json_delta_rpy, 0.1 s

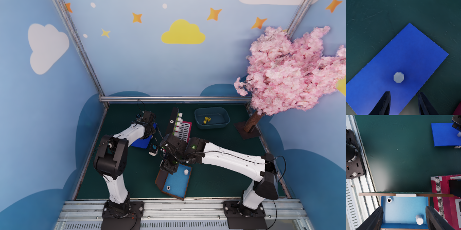R 164 95 203, 16 47 -87, 95 -32 0, 60. L 427 227 72, 49 13 -86, 46 -88 13, 40. Camera -131 65 903, 65 -1 -76, -1 -100 1

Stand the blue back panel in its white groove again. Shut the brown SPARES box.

{"right": {"grip": 0.64}, "left": {"position": {"x": 0.5, "y": -0.7, "z": -1.0}, "grip": 0.43}}
